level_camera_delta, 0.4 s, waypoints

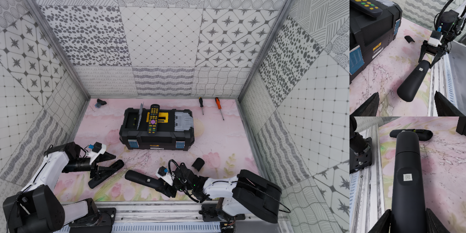R -56 834 206, -85 52 9, 26 26 93, 46. L -265 716 265, 91 38 18, 31 -31 -90, 73. Camera 896, 2 80 60, 100 -2 0

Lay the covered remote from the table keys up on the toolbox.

R490425520480520536483 L510450530485470484501
